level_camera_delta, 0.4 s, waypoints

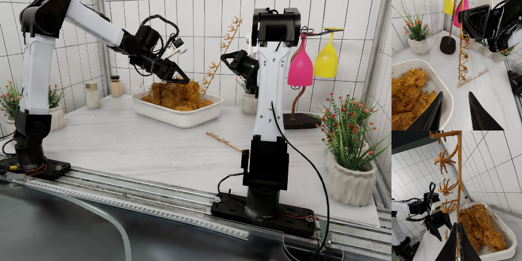R 96 137 988, -72 -19 67, 52 49 70, 3. L -37 208 977, 89 45 -7, 6 -28 -96, 42. Camera 385, 0 37 93, 100 1 0

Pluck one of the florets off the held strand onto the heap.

R501497501500501501497 L504493492503500499499
